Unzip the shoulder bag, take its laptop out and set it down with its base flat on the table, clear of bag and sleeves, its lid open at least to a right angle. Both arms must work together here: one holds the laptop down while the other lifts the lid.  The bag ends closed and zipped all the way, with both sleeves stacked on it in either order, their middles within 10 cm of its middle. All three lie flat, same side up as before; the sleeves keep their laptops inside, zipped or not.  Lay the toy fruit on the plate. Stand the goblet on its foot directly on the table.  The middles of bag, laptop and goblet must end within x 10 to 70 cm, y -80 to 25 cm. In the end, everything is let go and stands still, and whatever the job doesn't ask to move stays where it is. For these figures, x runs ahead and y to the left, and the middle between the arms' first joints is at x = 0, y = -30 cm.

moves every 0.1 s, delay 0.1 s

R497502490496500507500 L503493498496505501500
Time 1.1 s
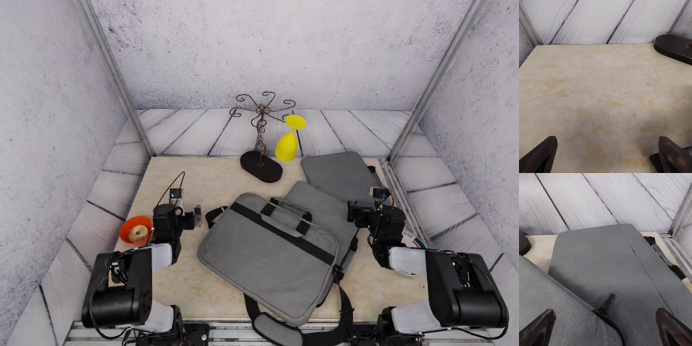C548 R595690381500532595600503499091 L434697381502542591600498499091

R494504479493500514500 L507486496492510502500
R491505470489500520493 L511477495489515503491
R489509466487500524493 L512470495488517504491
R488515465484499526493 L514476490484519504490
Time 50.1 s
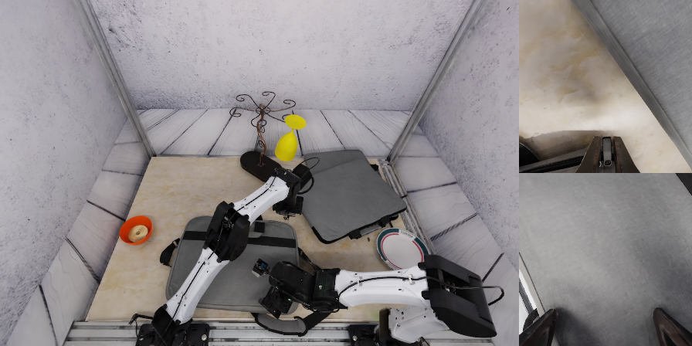C548 R508707313450581530551500586086 L529713381512598515598491481010

R512514495497500493500 L467505493490491506491
R512514495497500493500 L468504493491493507491
R512514495497500493500 L467505493491493507491
R512514495497500493500 L465505493491493508491
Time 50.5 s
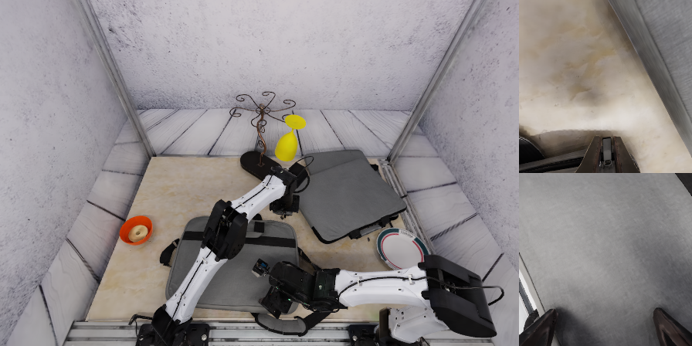C548 R508707314450581530551500586086 L526713381512598513598490486010

R512514495497500493500 L464505493491493508491
R512514495497500493500 L465505493491494508491
R512514495497500493500 L468506492491494508491
R512514495497499493500 L470506492492495508491
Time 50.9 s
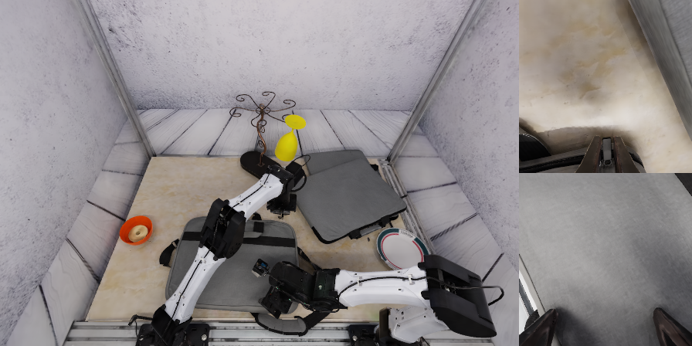C548 R508707314450581530552500586086 L524712382512599512599490487010

R512514495497499493500 L472506492492495508491
R512514495497500493500 L473506491492495508491
R512514495497500493500 L473506491492495508491
R512514495497500493500 L473506491492495508491
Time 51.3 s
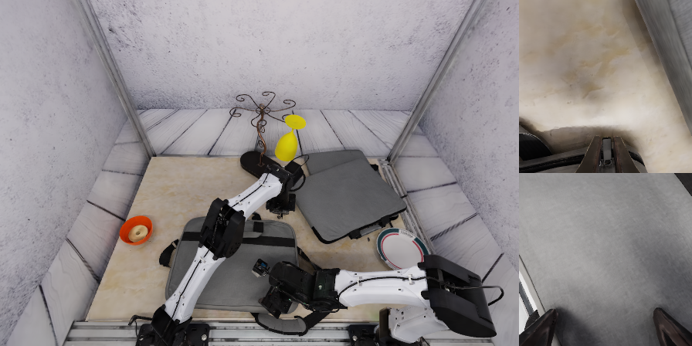C548 R508707314450581530552500586086 L523712382512599512599490488010

R512514495497500493500 L475505491493496508491
R512514495497499493500 L479505491494497507491
R512514495497499493500 L485504490495498506491
R512514495497499493500 L489504490496499506491
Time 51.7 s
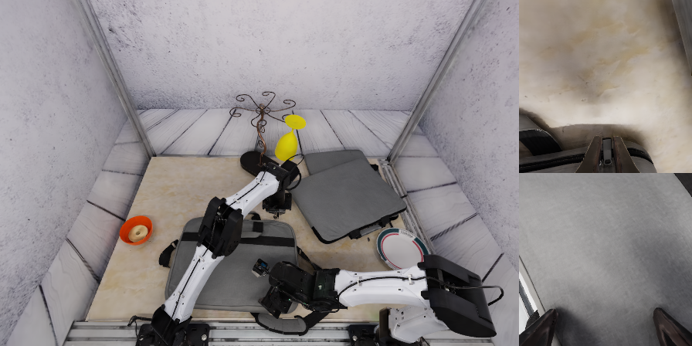C548 R508707314450581530552500586086 L519713382509599509599491492010

R512514495497500493500 L492503491497500505491
R512514495497500493500 L494503492497501505491
R513514495497500493500 L495503493498501504491
R513514495497500493500 L496502494498501503491
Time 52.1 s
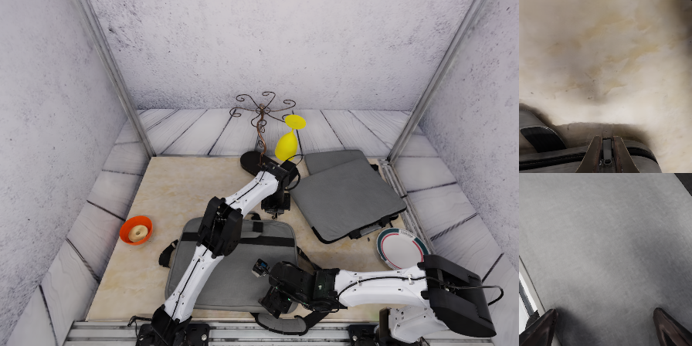C548 R508707314450581530552500586086 L518713382507599508600493493010

R513514495497499493500 L498502495
R513514495497499493500 L499502495
R513514495497500493500 L500502495
R513514495497500493500 L501502496
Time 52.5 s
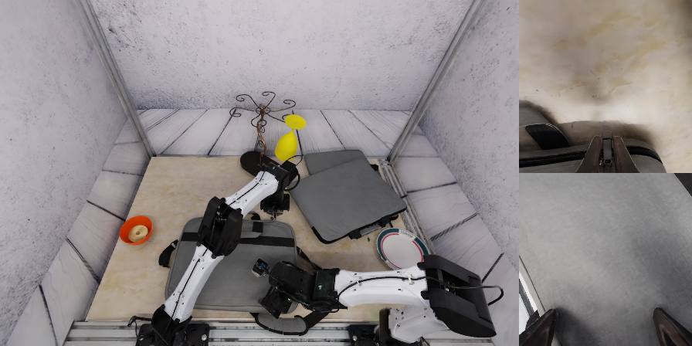C548 R508707314450581530552500586086 L517713381505600508600495494010

R513514495497500493500 L501501496
R513514495497500493500 L502501496
R513514495497500493500 L502501497
R513514495497500493500 L502501497
R513514495497499493500 L501501497
R513514495497499493500 L501501498
R513514495497500493500 L501501498
R513514495497500493500 L501501498
R513514495497500493500
R513514495497500493500 L487501500497499501491
R513514495497500493500 L472500501496498502491
R513514495497500493500 L461500501494498503491
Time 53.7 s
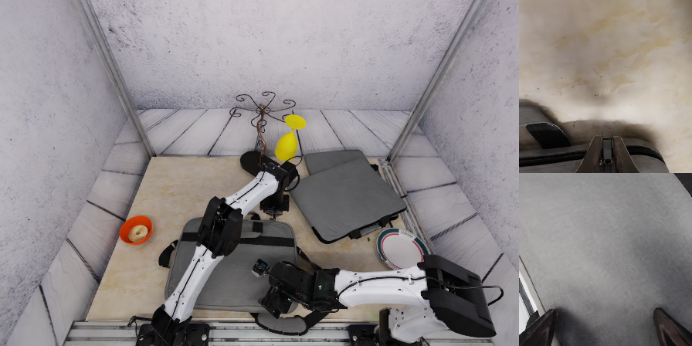C548 R508707314450581530552500586087 L515714381504600506600497493009

R513514495497500493500 L452498502493498504491
R513514495497500492500 L451497503494499503491
R514514495497500492500 L451498504495500502491
R514514495497500492500 L450497504
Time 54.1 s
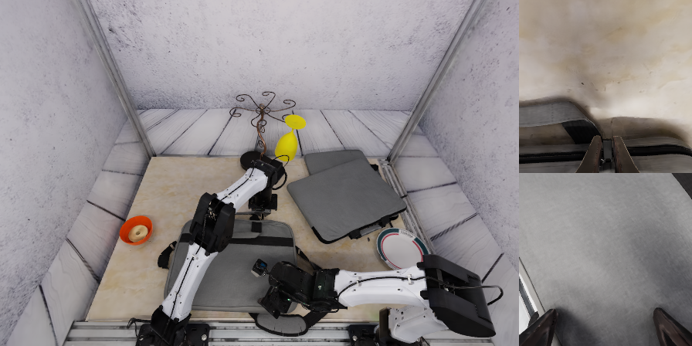C548 R507707314449581530551500586087 L503714381500600501600500495009

R515514495497500492500 L451497505
R515515495497500492500 L453498506
R516515495497500492500 L454498508
R516514495497500492500 L459498510503501498491
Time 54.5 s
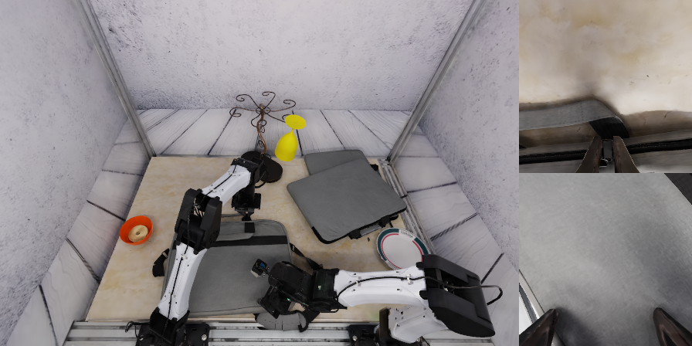C548 R507707314449580530551500586087 L487714380498600496600502495009

R516514495497500492500 L464498512504501498491
R516514495497500492500 L470498514505501498491
R515514495497500492500 L479498515505500498491
R515514495497500492500 L481498515505499498491
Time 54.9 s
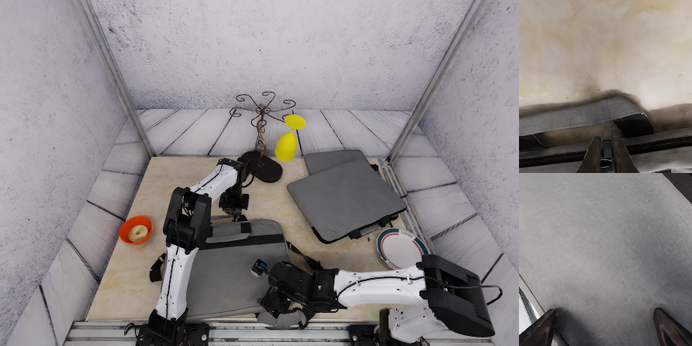C548 R507707314449581530551500586087 L477713380498600495600502494009

R515514495497500492500 L482498516505499498491
R515514495497500492500 L482498516505499498491
R515514495497500492500 L483497516506499498491
R515514495497500492500 L483497516506498498491
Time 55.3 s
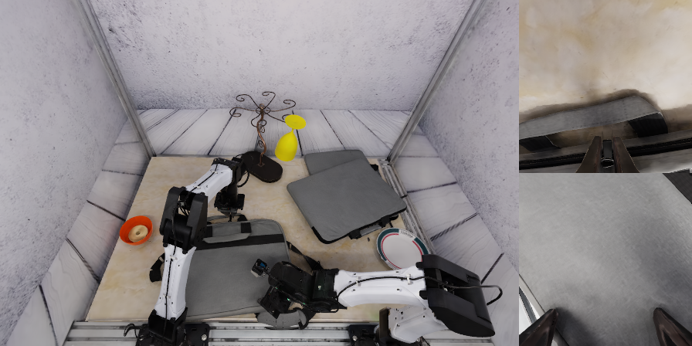C548 R507707314449581530551500586087 L473714380498600494600502493009

R515514495497500492500 L484497516506498498491
R515514495497500492500 L485497517506498498491
R515514495497500492500 L485497517506498498491
R515514495497500492500 L488497517507498498491
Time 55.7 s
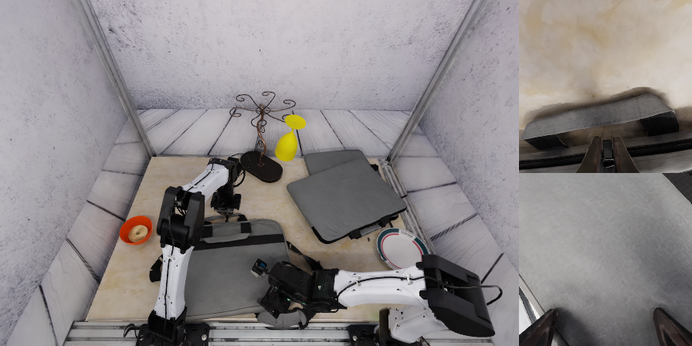C548 R507707314449581531551500586087 L470714379498600493600502493009

R515514494497500492500 L490497517507498498491
R515514494497500492500 L493497518507498498491
R515514495497500492500 L495497518507498498491
R515514495497500492500 L495497518507498498491
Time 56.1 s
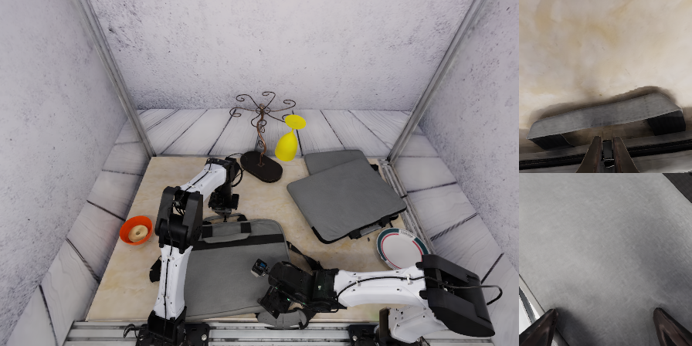C548 R507707314449581531551500586087 L469714379498600493600502493009

R515514494497500492500 L495497518507498498491
R515514494497500492500 L496497518507498498491
R515514494496500492500 L498497517507499498491
R515514494496500492500 L500497515506499499491
